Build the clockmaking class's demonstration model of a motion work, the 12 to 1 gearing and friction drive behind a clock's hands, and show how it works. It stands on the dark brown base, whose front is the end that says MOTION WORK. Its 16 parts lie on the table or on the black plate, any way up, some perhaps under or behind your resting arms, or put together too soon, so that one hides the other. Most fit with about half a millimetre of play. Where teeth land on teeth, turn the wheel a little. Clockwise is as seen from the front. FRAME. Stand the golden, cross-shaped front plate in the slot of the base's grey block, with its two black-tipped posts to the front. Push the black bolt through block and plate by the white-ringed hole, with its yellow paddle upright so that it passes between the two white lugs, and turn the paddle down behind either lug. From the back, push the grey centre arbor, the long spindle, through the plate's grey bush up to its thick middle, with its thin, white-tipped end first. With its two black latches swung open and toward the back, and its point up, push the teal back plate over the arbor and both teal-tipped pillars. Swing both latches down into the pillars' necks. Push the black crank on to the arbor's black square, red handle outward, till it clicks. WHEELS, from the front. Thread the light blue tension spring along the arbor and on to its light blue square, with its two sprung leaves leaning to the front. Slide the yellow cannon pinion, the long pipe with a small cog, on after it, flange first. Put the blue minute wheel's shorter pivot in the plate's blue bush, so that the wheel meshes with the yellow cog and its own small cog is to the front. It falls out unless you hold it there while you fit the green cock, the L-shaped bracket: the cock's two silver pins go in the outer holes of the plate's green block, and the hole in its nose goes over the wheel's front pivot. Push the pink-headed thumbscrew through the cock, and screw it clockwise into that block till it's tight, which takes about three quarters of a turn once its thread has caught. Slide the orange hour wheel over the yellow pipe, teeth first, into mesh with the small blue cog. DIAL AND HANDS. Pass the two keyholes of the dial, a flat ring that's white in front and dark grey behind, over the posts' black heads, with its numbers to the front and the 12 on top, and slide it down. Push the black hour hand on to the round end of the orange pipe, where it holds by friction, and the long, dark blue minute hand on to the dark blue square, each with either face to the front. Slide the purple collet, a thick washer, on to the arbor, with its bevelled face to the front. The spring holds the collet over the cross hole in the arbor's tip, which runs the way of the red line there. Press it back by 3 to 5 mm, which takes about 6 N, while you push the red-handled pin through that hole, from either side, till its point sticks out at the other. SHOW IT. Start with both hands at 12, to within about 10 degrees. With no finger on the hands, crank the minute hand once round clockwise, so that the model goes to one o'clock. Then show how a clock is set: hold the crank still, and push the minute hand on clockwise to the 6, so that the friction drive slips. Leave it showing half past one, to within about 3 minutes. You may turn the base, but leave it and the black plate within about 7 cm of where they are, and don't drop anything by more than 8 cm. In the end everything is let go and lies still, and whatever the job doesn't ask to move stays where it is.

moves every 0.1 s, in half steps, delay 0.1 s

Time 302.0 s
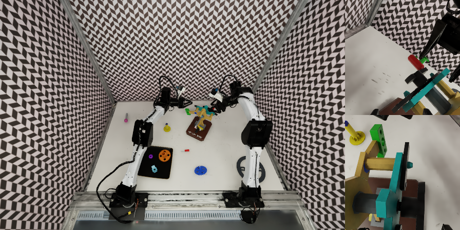C551 R560675409429567520538513591061 L529676420599512510516443419037

R487524511
R487530509
R486534507
R484538505
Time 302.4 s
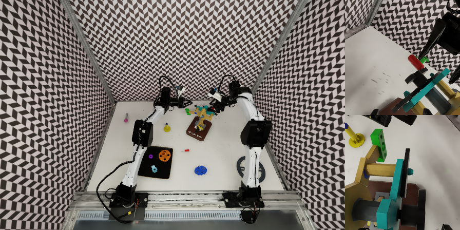C551 R558676410428567521538512592061 L529676420599512510516443419037

R488532505
R492522505
R496516506
R498516504
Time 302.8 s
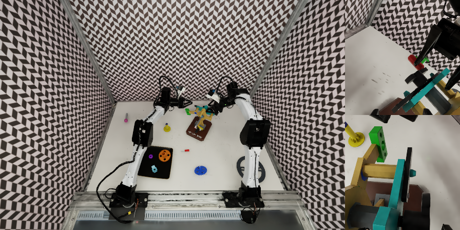C551 R557678410428567520537513592061 L529676420599512510516443419037

R498514502
R498516502
R498512502
R498510502
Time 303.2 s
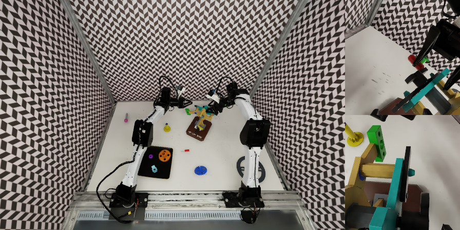C551 R557679411429567520538513592061 L529676420599512510516443419037

R498508502
R500508502
R500508500
R500508500
R500508500
R500508500
R502508500
R500508500
R500508500
R500506500
R500504500
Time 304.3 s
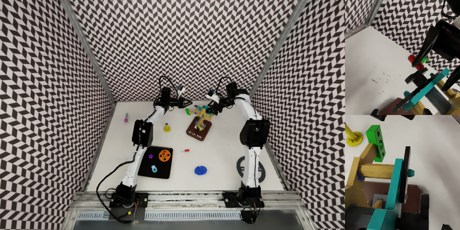C551 R556679411429567520538513592061 L529676420599512510516443419037

hold
hold
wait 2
R500498500500500500495
R500498500500500500495
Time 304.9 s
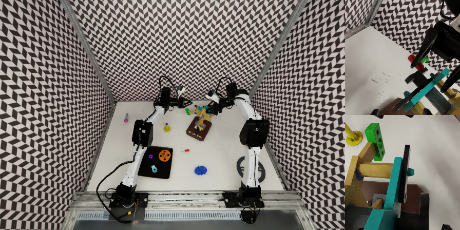C551 R556680411429567520538513592059 L529676420599512510516443419037

R500498500500500500495
R500498500500500500495
R500498500500500500495
R500498500500500500495
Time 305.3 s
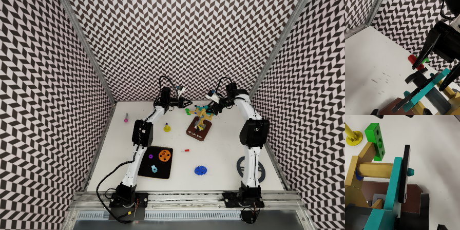C551 R556680411429567520538513592052 L529676420599512510516443419037

R500498500500500502495
R500498500500500500495
R500498500500500500495
R500498500500500500495
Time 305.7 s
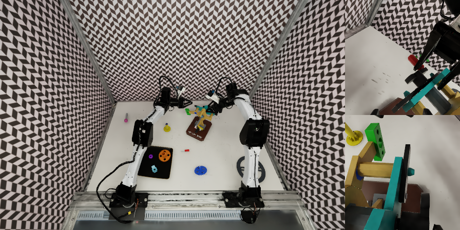C551 R556680411429567520538513592045 L529676420599512510516443419037

R500498500500500502495
R500498502500500502495
R500498502500500502495
R500498500500498500495
